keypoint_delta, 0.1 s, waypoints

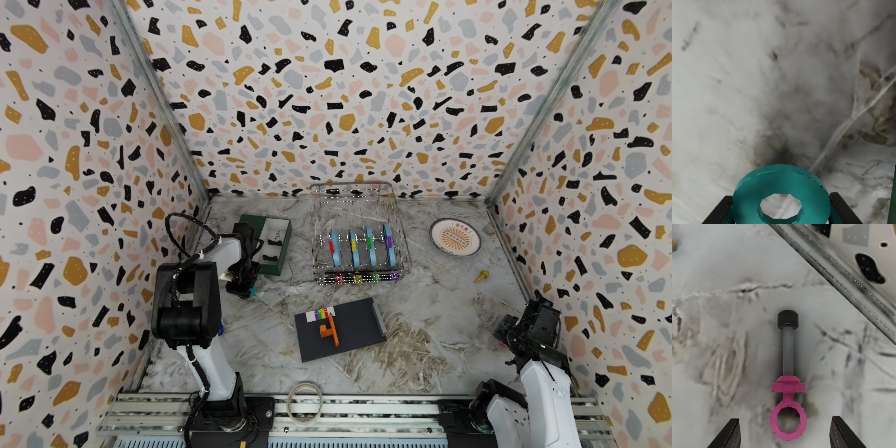R 497 792 289, 41 79 46, 75 1 -66, 50. L -263 833 434, -9 100 2, 19 0 98, 51. Camera 870, 1 77 64, 100 -2 0

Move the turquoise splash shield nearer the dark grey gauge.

R499500500505499497498499502 L500485500499501492501501505
